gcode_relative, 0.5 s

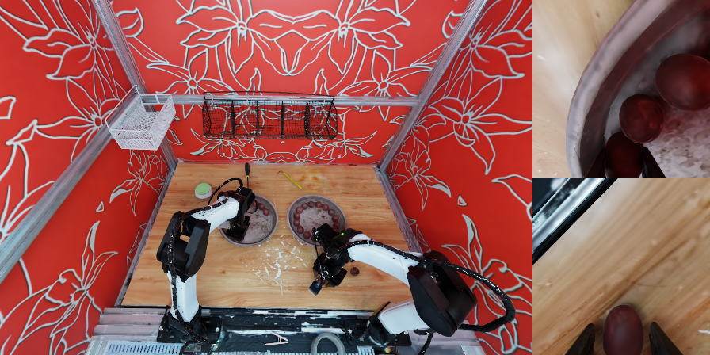R 153 -147 23, -20 20 -96, 68 73 1, 42. L 319 169 27, -1 1 -100, 96 -29 -1, 29. Camera -92 60 861, 66 0 -75, 1 -100 1

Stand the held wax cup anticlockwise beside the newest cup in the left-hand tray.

T1 G91 G1 X-0.4 Y-0.1 Z-0.2 A-0.3 B0.3 C0.3 S41.8
T2 G91 G1 X-0.3 Y0.1 Z-0.5 A0.1 B0.1 C0.0 S23.3
